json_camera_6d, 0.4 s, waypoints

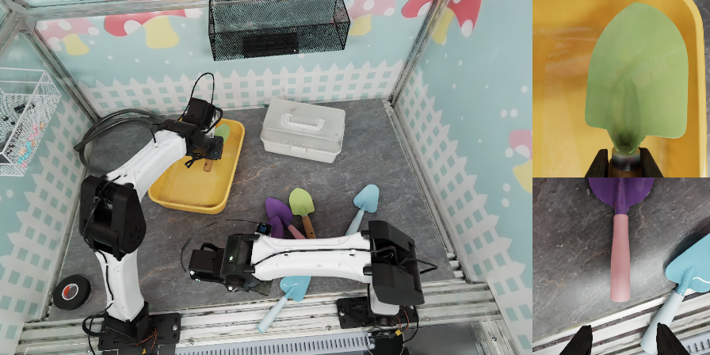R -27 240 721, 8 37 93, 96 23 -18, 49. L -168 -82 916, 9 7 99, 99 11 -10, 22. Camera 845, -2 -52 -85
{"right": {"position": [-0.027, 0.240, 0.721], "rotation": [0.279, -0.900, 0.335, 0.957, 0.230, -0.177], "gripper": 0.049}, "left": {"position": [-0.168, -0.082, 0.916], "rotation": [0.121, -0.991, 0.064, 0.989, 0.114, -0.097], "gripper": 0.022}}

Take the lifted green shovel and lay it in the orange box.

{"right": {"position": [-0.024, 0.259, 0.769], "rotation": [0.286, -0.896, 0.339, 0.954, 0.234, -0.187], "gripper": 0.050}, "left": {"position": [-0.166, -0.064, 0.967], "rotation": [0.118, -0.991, 0.068, 0.989, 0.112, -0.092], "gripper": 0.000}}
